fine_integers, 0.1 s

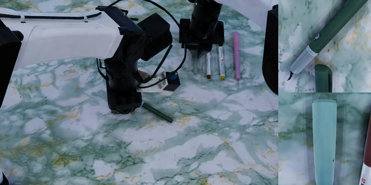R 413 -87 17, 0 0 -100, 0 -100 0, 10. L 241 75 41, 0 2 -100, -97 -23 0, 39. Camera -109 9 707, 49 5 -87, 10 -100 0
41274,-8722,1740,31373,78,-19,1005,24070,7490,4148,-24499,19474,179,3913

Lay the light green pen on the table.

41272,-8722,1741,31373,79,-19,0,24060,7443,2431,-24654,19297,48,3974
